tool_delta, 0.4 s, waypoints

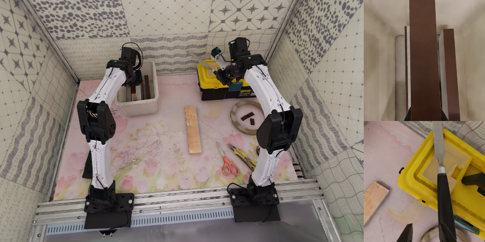R 180 666 648, -22 81 55, 79 -18 58, 31. L -243 759 696, -8 86 50, 99 0 15, 22. Camera 920, 0 85 52, 100 0 0

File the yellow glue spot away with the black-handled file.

R507444479501504509501 L498499514500503499478
